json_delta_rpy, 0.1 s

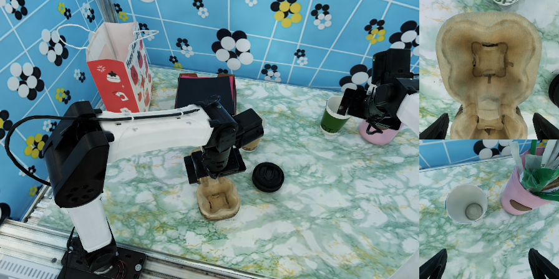R 471 -276 186, 59 -13 -80, -20 -98 2, 94. L 247 85 99, 15 8 -99, 47 -88 0, 94. Camera -107 7 728, 59 14 -80, 23 -97 -1

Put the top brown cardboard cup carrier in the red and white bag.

{"right": {"grip": 1.00}, "left": {"position": {"x": 0.2, "y": -0.3, "z": -4.4}, "grip": 1.00}}
